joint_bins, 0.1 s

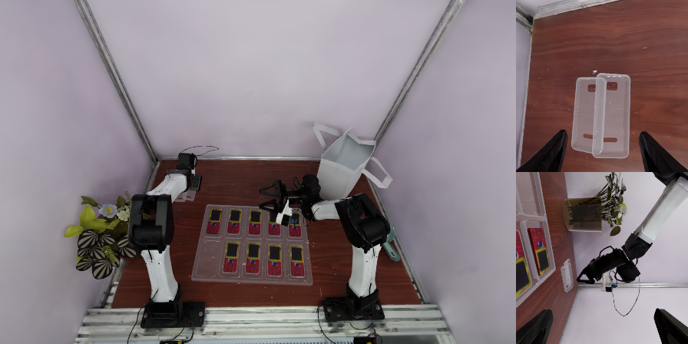R joints 21 115 56 58 -74 -90, 347 -2 181, -7 100 -2, 2 2 100, 94. L joints -1 115 83 -24 -13 7, 505 328 91, 55 21 -81, -1 -97 -26, 69. Camera -127 56 903, 65 -5 -76, -4 -100 3

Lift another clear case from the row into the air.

128 128 128 128 128 128 254 128 129 125 131 128 128 188
